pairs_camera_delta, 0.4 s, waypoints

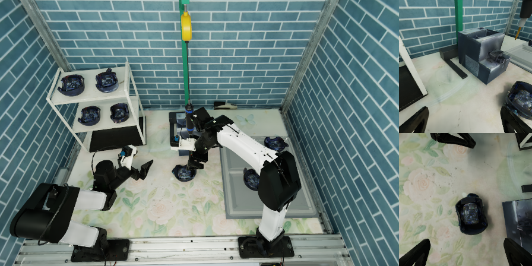R -41 101 839, -50 54 68, 1 -78 62, 91. L -243 105 896, 53 -51 68, 84 42 -35, 90. Camera 896, 1 -62 -78

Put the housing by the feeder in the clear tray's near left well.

R: position x=-11 y=+49 z=+46 rotation rx=+0.5 ry=+11.2 rz=-19.6 grip=+1 | L: position x=-42 y=-51 z=-13 rotation rx=+2.2 ry=-13.4 rz=-16.2 grip=+1
